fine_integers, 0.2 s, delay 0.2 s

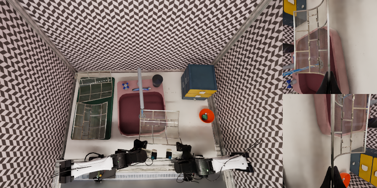R 106 -199 176, 64 25 -73, 76 -5 65, 2. L 119 3 180, 48 -53 -70, -79 8 -60, 2. Camera 89 27 1150, 35 0 -94, -1 -100 0
10616,-19918,17648,18418,19238,9517,165,11949,333,18000,-17161,22584,-11938,182

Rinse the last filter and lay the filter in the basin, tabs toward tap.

10688,-19953,17733,18416,19174,9595,0,12162,307,18301,-17019,22486,-12032,0
